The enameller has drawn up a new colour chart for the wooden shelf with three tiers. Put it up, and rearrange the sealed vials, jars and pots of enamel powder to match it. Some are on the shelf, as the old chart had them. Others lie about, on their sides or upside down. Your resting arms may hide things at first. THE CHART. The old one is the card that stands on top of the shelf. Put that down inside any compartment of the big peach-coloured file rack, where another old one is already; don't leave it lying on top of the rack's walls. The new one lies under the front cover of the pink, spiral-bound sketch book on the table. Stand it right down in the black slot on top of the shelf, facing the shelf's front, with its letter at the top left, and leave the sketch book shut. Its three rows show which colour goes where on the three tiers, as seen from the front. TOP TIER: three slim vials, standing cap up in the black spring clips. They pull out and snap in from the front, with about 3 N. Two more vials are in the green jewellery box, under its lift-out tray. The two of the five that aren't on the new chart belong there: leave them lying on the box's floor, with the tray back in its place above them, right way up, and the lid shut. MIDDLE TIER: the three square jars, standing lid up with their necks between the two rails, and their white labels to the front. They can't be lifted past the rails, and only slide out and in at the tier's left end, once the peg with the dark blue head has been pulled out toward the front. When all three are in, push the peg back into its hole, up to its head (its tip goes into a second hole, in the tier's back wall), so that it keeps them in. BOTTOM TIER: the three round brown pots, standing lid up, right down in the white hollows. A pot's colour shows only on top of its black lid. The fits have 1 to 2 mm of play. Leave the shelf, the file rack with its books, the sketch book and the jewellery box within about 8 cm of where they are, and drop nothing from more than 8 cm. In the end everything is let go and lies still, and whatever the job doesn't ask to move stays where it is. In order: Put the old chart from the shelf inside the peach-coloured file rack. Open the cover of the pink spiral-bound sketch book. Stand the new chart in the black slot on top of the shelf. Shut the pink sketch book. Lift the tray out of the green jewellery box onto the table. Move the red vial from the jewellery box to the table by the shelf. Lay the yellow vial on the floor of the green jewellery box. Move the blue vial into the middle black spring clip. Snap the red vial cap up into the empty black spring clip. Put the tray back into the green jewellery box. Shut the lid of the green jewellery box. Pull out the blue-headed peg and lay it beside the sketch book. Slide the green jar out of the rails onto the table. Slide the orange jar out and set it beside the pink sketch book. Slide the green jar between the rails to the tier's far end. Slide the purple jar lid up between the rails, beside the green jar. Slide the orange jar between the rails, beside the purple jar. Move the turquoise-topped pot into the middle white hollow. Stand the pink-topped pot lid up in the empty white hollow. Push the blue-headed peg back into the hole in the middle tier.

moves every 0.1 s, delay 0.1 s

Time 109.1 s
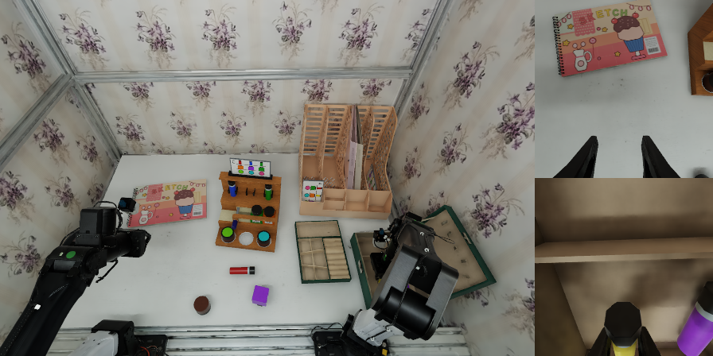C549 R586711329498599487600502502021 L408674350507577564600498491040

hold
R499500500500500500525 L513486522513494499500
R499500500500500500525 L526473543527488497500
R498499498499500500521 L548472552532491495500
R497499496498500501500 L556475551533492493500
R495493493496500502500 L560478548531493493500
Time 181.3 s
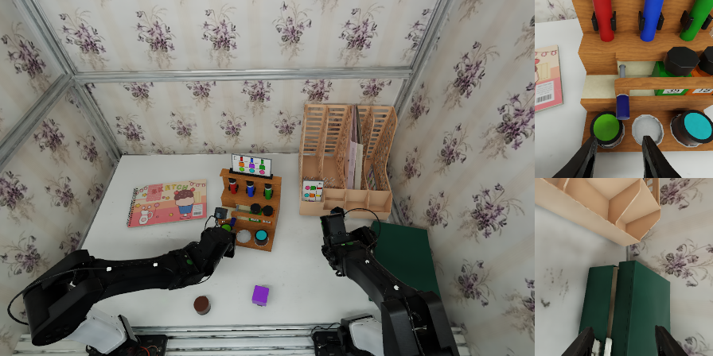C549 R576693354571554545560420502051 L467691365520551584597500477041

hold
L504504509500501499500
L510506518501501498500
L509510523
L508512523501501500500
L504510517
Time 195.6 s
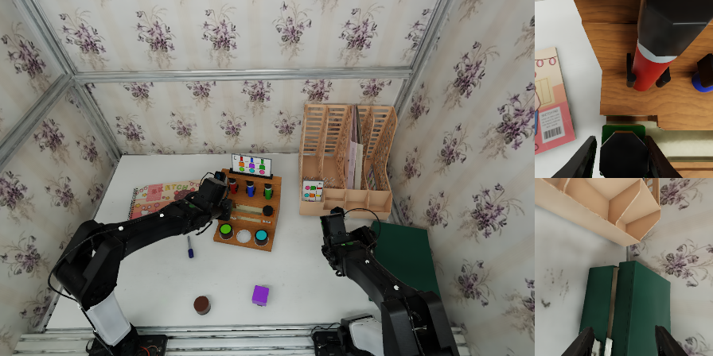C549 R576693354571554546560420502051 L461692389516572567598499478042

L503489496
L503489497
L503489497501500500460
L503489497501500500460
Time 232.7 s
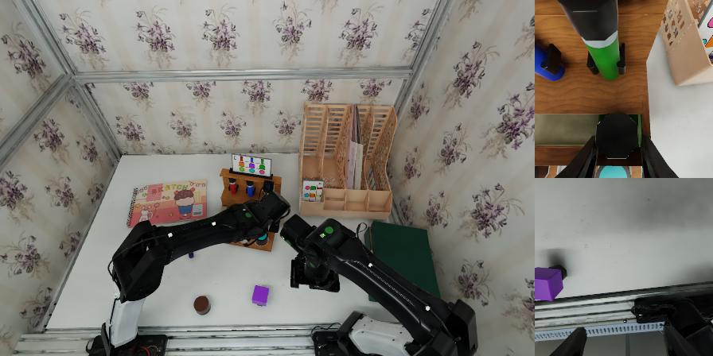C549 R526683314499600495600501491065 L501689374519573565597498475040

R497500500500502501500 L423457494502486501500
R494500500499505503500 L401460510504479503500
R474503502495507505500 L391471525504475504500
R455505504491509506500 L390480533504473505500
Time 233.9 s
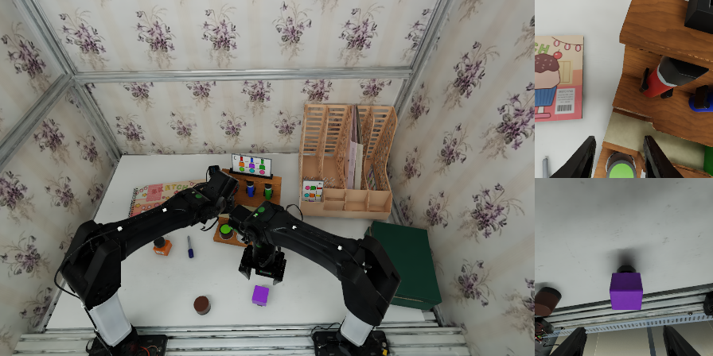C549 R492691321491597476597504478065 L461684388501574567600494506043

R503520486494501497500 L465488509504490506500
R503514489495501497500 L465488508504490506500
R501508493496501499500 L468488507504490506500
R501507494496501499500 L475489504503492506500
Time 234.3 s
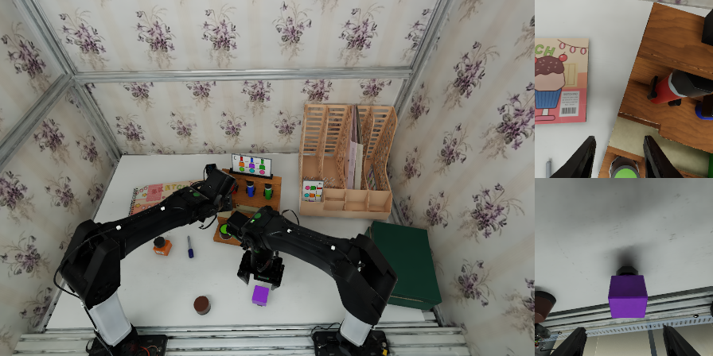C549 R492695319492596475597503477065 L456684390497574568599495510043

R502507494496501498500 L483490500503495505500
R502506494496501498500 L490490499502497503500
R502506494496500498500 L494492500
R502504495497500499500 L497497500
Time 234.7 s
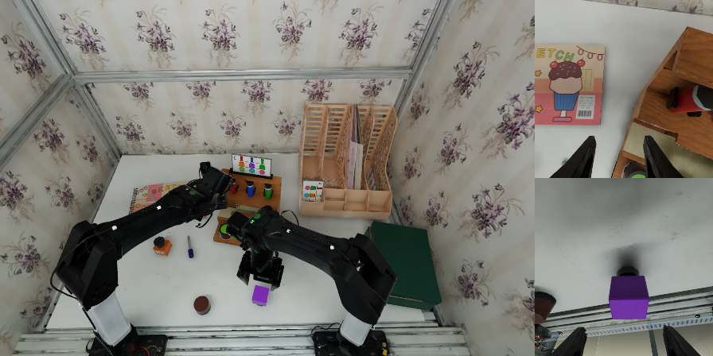C549 R492696319492596473597502477065 L453681390492572569599498514043

R502502497
hold
L501501501
L501502501
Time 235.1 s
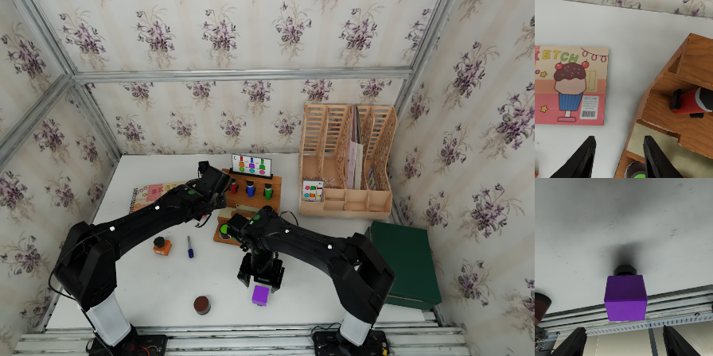C549 R493697318492595471597501476065 L452680390491572569599499515043

L501502501
L502502500
L502502500
L502502500
L502502500
L502502500
R496509499502501502500 L502502500
R492519497503501503500 L502502500
R493526494502501503500 L502502500
R492525495502501503500 L502501500
R494520496502501502500 L502501500
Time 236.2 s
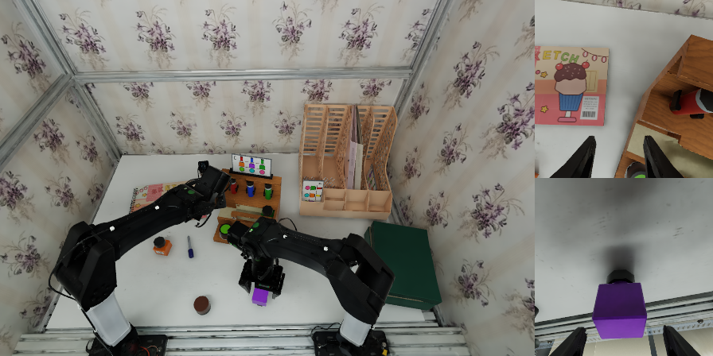C549 R494704315494595470597499477065 L451680390490572569599499515043

R496516496501500501500 L502502500
R496510498 L502501500
R496506501
R496503502
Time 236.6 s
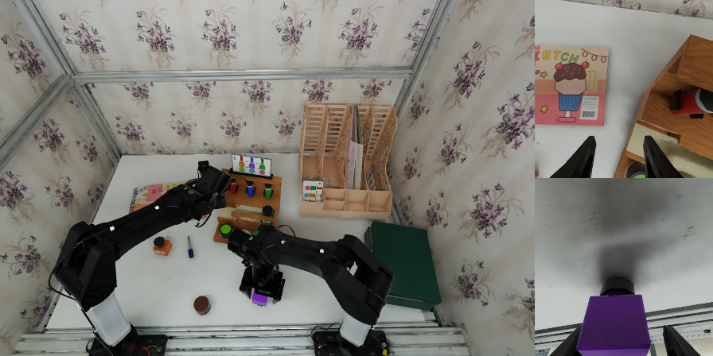C549 R493707313494595471597500477065 L452680390491572569599499515043

R497503501
R497503501
R498503501
R498502500
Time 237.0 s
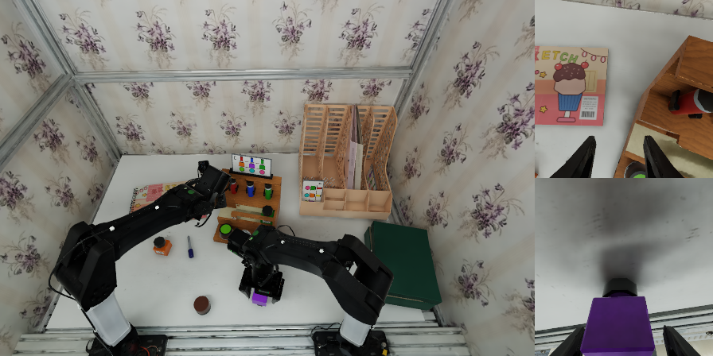C549 R493707314493595471597500477065 L452680390491572569599498515043

hold
R499501500500501500460
R500501500500500500460
R500500500500500500460
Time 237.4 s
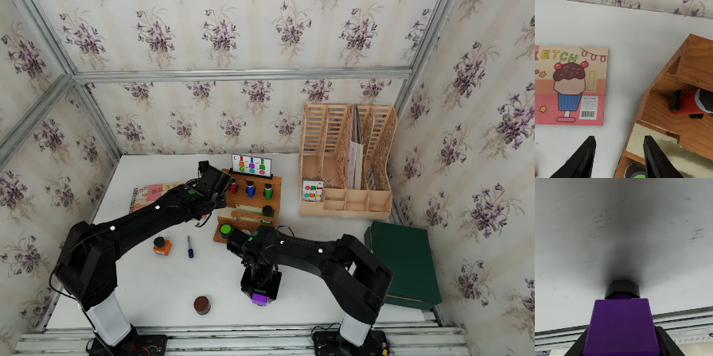C549 R492708314492596471597501476042 L452681390491572569599498515043

R501500500500500500460
R501500500500500500460
R501500500500500500460
hold
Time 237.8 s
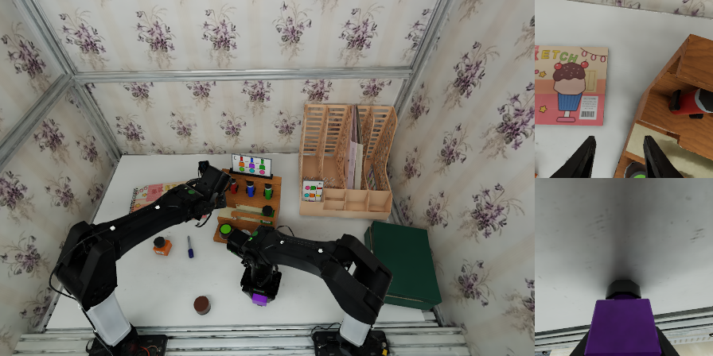C549 R492708314492596471597501476042 L452681390491572569599498515043

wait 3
R507493496498500497490 L506498474485505488500
R514485493497500494490 L513496448469509477500
R506471503504501497490 L515479436464511468500
R497456516512501502490 L513459433465510464500
R481446531526500514490 L512447435468509462505
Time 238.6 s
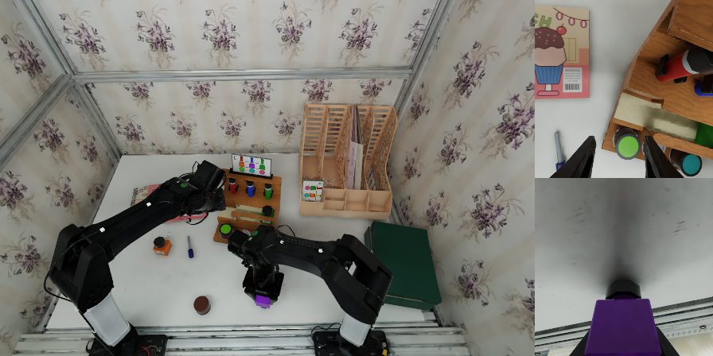C549 R495706313496595470597496476042 L455679381511586550598482510043

R474443539537500522490 L513445436468510462505
R476447538541499524490 L513449436468511463500
R476451538543500524490 L512449436468511463500
R477453538543501523490 L512447441471511462500
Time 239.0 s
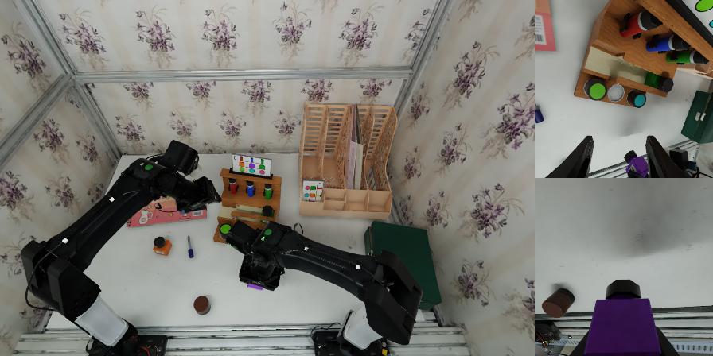C549 R489690321476597504595524482042 L458662368549584522584448514048

R476450539544501524490 L512441447474510462500
R474443540545501527490 L511453458480507466500
R473437541546501528490 L510467467484505471500
R473431539547500530490 L513490471488504482500
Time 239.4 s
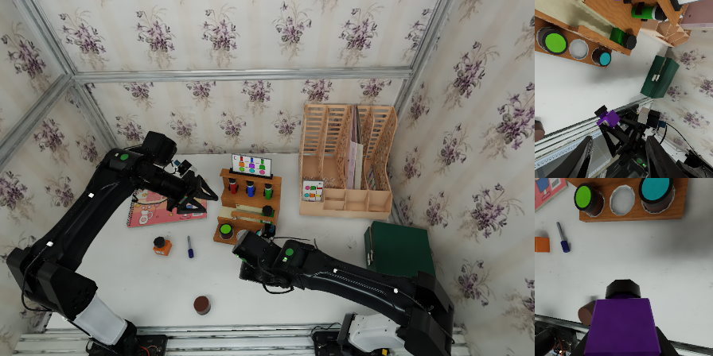C549 R486683327461586532590543495042 L460651360572570506567429522048

R473425537547500531490 L517507474490504490500
R475421534548500533490 L514507481495503494500
R477416532548501534490 L510500486498503495500
R482419528546501533490 L504493491500502495500
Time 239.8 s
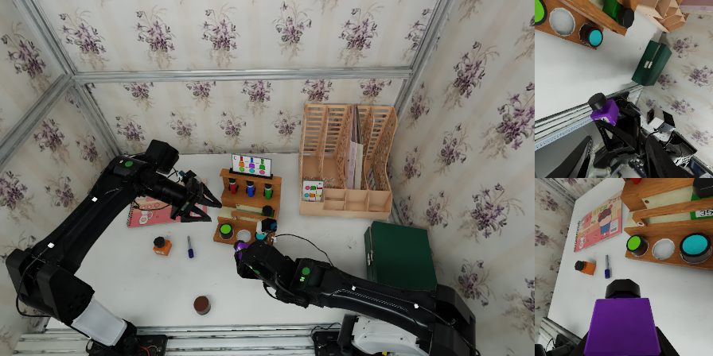C549 R481673334444560557580558518042 L464654355577564497562427529048

R486420526543502532490 L502491491501502496500
R491439522534502525490 L501492490500502496500
R494457519526502518490 L501492490500501497500
R497464515518503514490 L501494491500501497500
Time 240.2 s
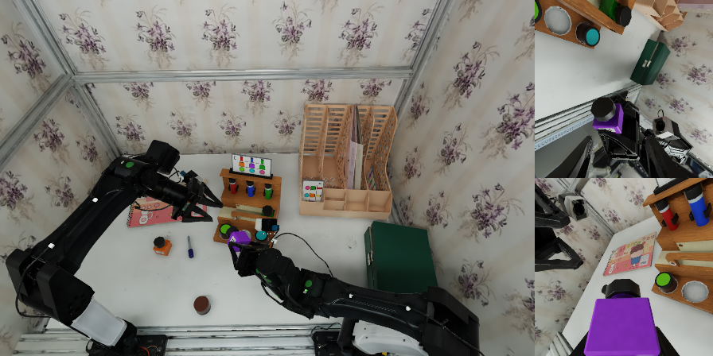C549 R477666339434528570568561540042 L465653354578562497560425528048

R498465511514503512490 L501497494
R499460508511503512490 L501501497
R500461507510503512490 L501503499
R500466506508503511490 L500503500
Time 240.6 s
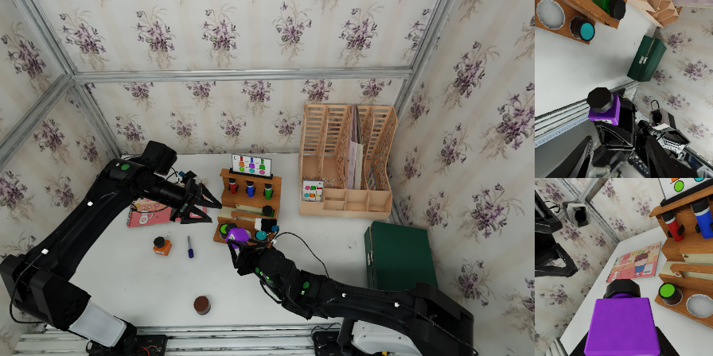C549 R477666340433523571567559544042 L465652352580561497559424528048

R501468506507503510490
R501472505506502509490
R501476504505502507490
R500480502504501506490
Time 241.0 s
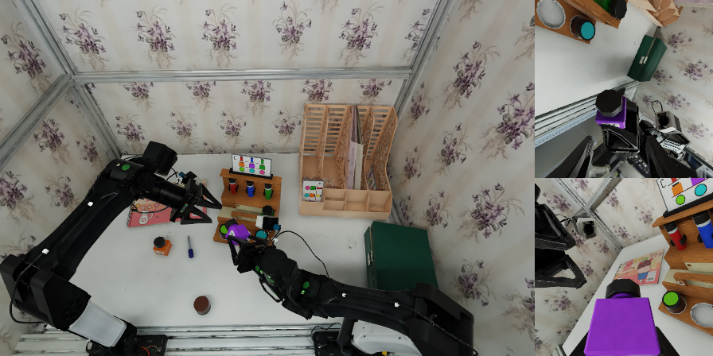C549 R477662342434518573566560545042 L465652352580561497559424528048

R499485501502500505490
R498490500501500503490
R498494500
R499498500
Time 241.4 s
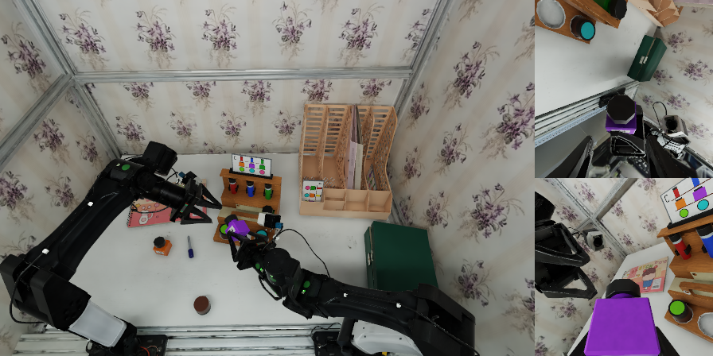C549 R477657342434512574563562546042 L465652352580561497559424528048

hold
R499502499
R499503499
R500503499
R500503500
R500503500
R500503499
R500502499
R500503499
R500502500
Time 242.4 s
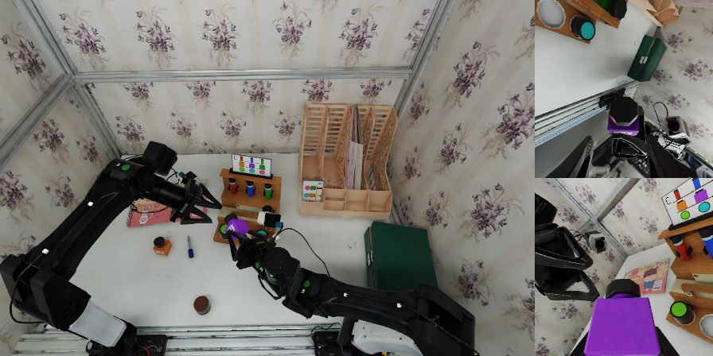C549 R477657342434512574563562546042 L465652352580561497559424528048

hold
hold
hold
hold
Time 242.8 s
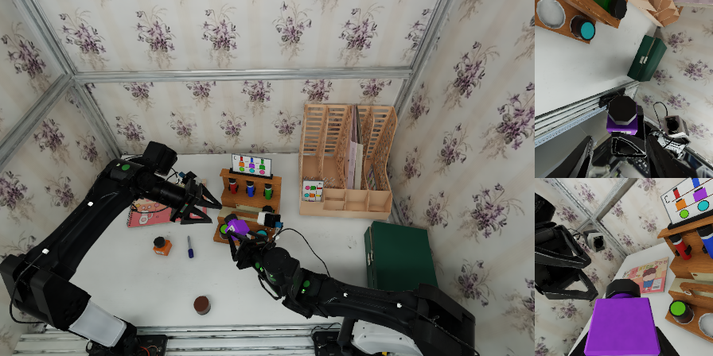C549 R477658342434513574564562546042 L465652352579561497559424528048

hold
L510504505503499500500
L520508509507498499500
L525513506505498500500
L523513504504498500500
L516507503503498500500
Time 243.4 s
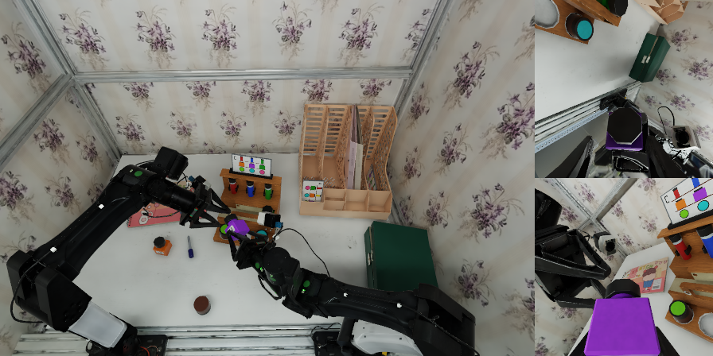C549 R477658342434513574564562546042 L471657352579561496560424526048

L511506502
L506502503502498500500
L502499503502497500500
L500495504502497500500
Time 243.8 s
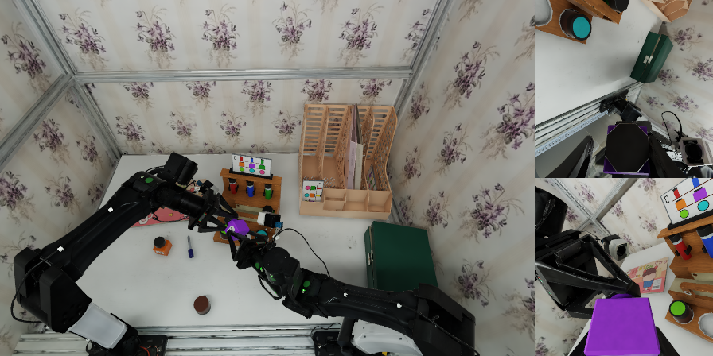C549 R477658342434513574564562546042 L474660351579561495560424526048

L499496504502497500500
L499496503
L499496502
L499496502
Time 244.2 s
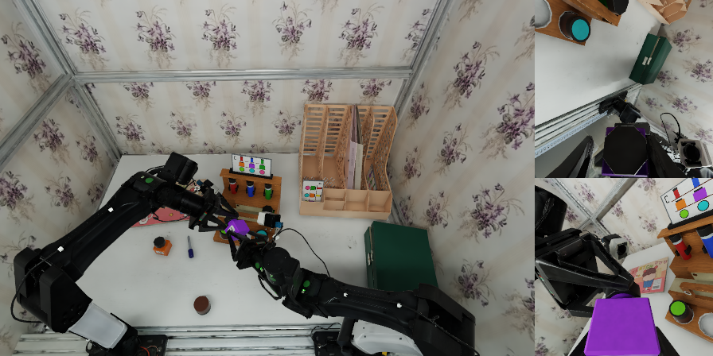C549 R477658342434513574564562546042 L474660352579561496560424526048

L499496500
L499496499502500500460
L499496499501500500460
L499498499500500501467
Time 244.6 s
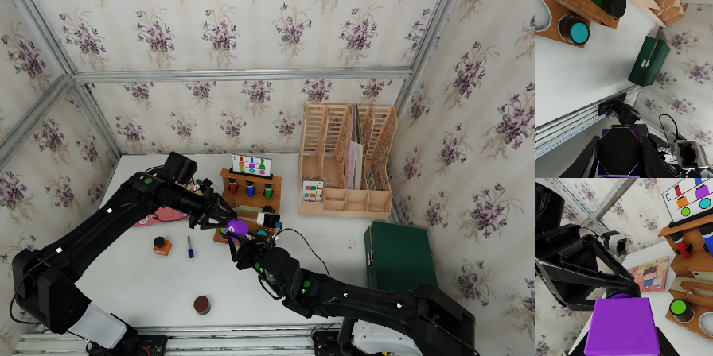C549 R477658342433513573563562546042 L474659352579561498559424526034

L499499499500500500467
L499499499500500500467
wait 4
R501500501500500500516
R501500501500500500516
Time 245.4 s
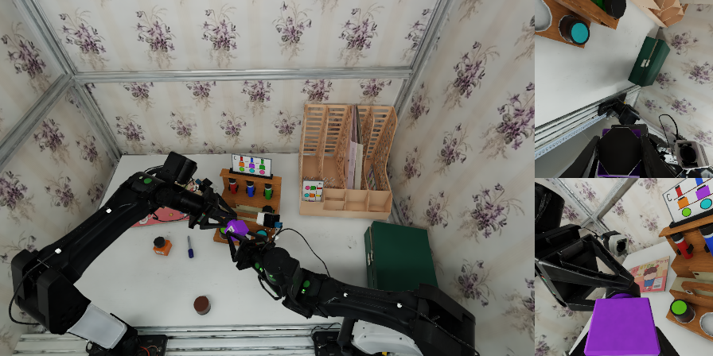C549 R476658342433513573563562546042 L474659352579561498559424526034

R501500501500500500515
R500502500
R500503499 L502498501
R500503499 L502498501
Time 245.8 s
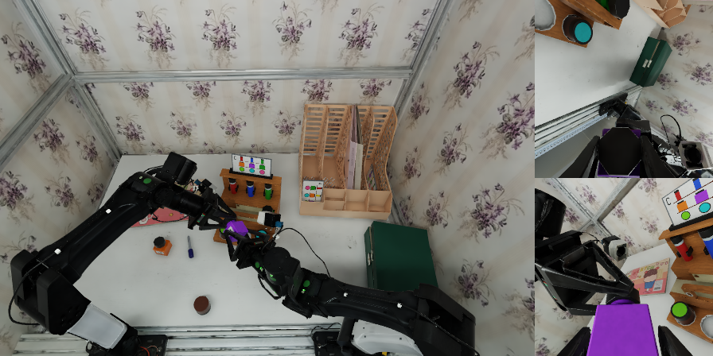C549 R477657342434512574563563546057 L474660352578562498560425527034

R501506499499500498500 L502498501
R502508500499501497500 L502498501
R509513494498502495500 L502498501
R517517489497504492500 L501498501
R529516480497504492500 L499501506505501501490
R536519473497504492500 L498503510509501504490
R550521489497511492500 L492508524521501510490
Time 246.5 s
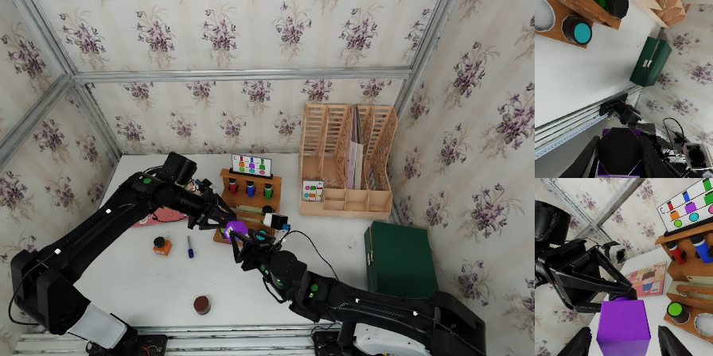C549 R482654339436511576564563545057 L474660352578562498560424525034

R559523508496518492500 L487512537532500517490
R564524523496523492500 L483514548540499521490
R565525528496524492500 L482513553544499523490
R554522524496520494500 L482512553546499523490
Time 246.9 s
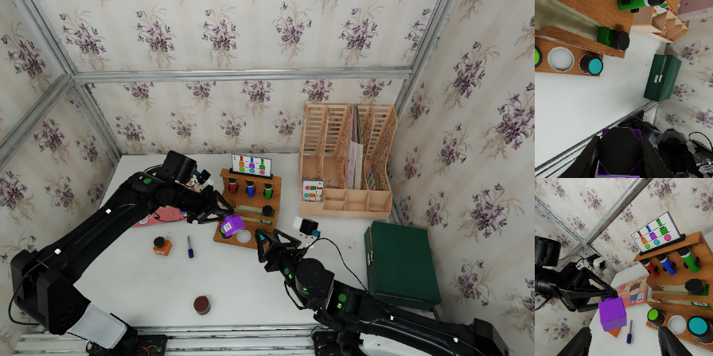C549 R503651341453508588570565532057 L470662362569570518572430500034

R543519519497516495500 L481511553546498524490
R523519510496509495500 L481507553547498523490
R509523504495503493500 L482501555549498523490
R501523500495500493500 L483496555550497522490
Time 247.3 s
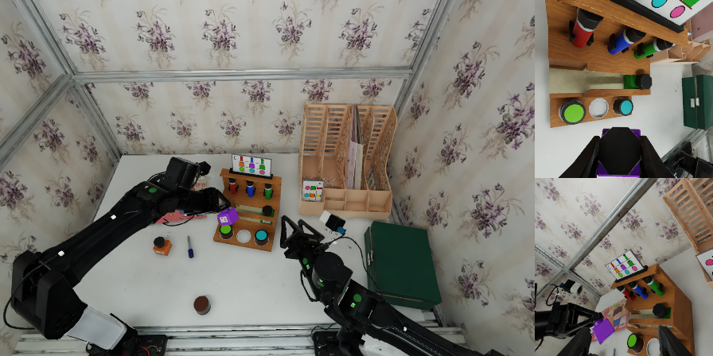C549 R515650346466506594572566522057 L466668373554571545584452475034

R499522499496499494500 L484492554551497521490
R498521499496499494500 L484493550548496519490
R498520499496499494500 L483496546545495517490
R498516500497499495500 L489511536533495512490
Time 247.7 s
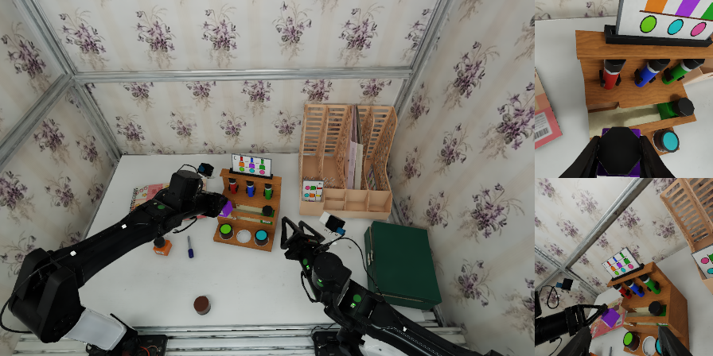C549 R515653346466508594574565521057 L462674383543558569590482459034

R499511500498500497500 L496528527522496509490
R499507500 L502536517511496506490
R499503500 L504538508503497505490
L503519506503497503490
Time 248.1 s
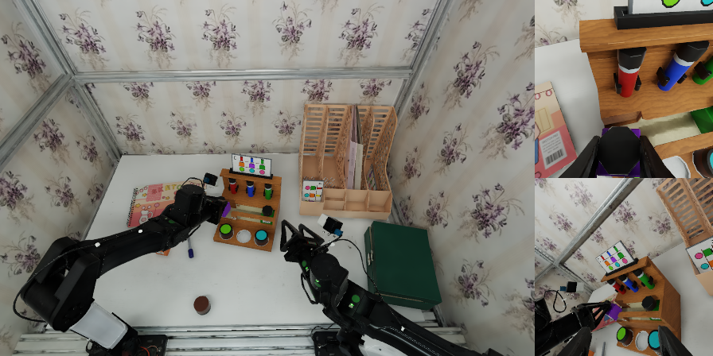C549 R515655346467511594575563519057 L461684386539554575590494458034

L500503508505496501490
L498498509505496500490
L497500508504496500490
L497502506503496501490
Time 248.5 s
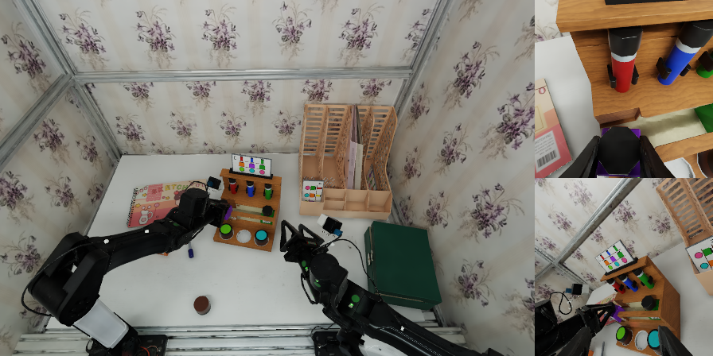C549 R515655346467511594575563519057 L462687387539553575590495457034

L497502506503496501490
L497503505502497501490
L498504503
L498503501
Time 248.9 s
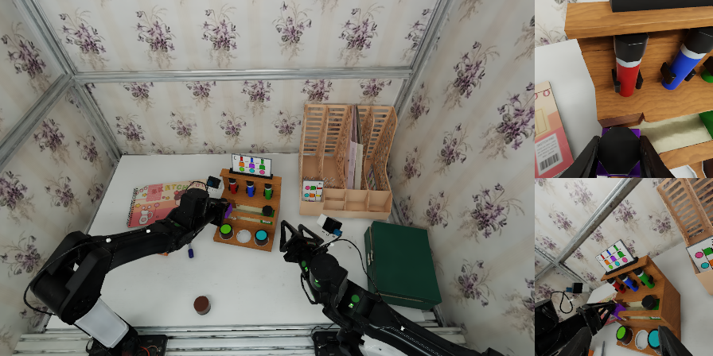C549 R515656346466511594575563519057 L462687388536552578591497459034

hold
hold
hold
hold
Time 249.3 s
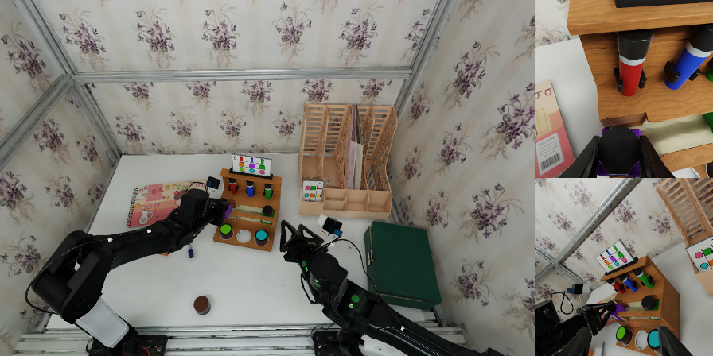C549 R515656346467511594575563519057 L462687388536551578592497460034

L500502501502497501490
L500504502503495502490
L504506500502495502490
L507506499501496501490
L508505498500498501490
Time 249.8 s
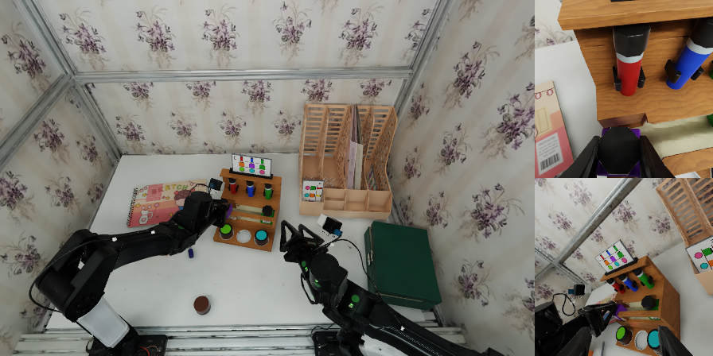C549 R515656346467511594575563519057 L463688388532550581593501462034

L509506496498499501490
L510506497
L511506498497500500490
L508506501496498500490
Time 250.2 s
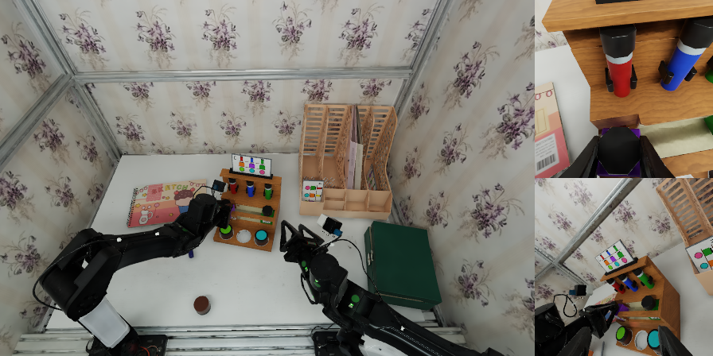C549 R515656346467511594575563519057 L465688388531549582593502463034

L502506505496496500490
L500506503496492500490
L500506500496489501490
L502505497497487501490
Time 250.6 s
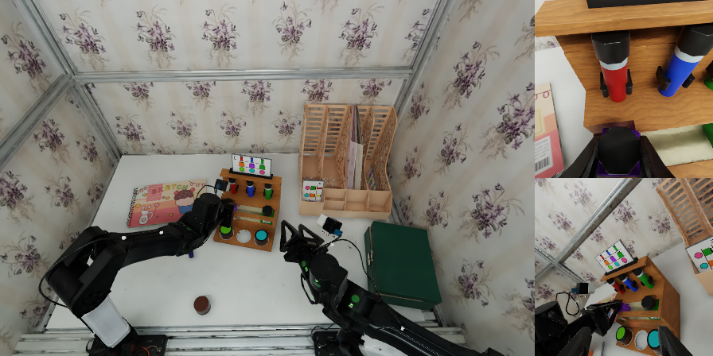C549 R515656346467511594575563519057 L466688389529548583594501467034

L504505495497487501490
L509504495497490500490
L513502495497492500490
L509502497497495500490
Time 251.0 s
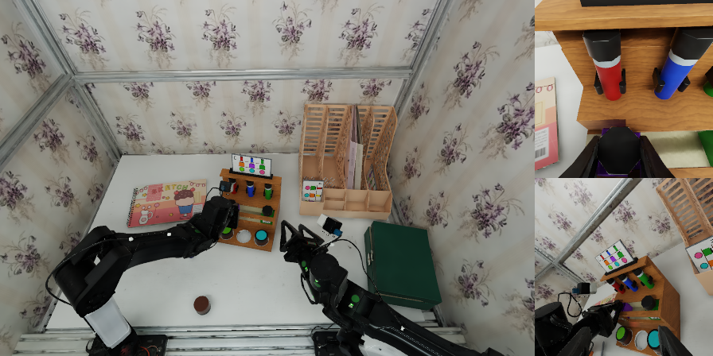C549 R515656346467511594575563519057 L469688387521548585597501476034

L504502498497496500490
L499502500497497501490
L498502500497498501490
L499502500498498501490
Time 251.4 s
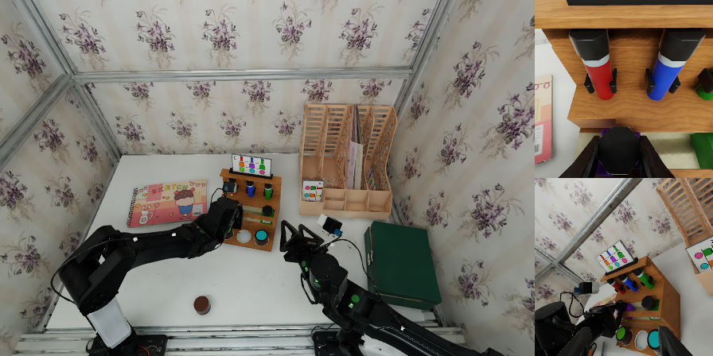C549 R515655346467511594575563519057 L471688387519548586598500478034

L499502500498498501490
L499502500
L499502500
L499502500
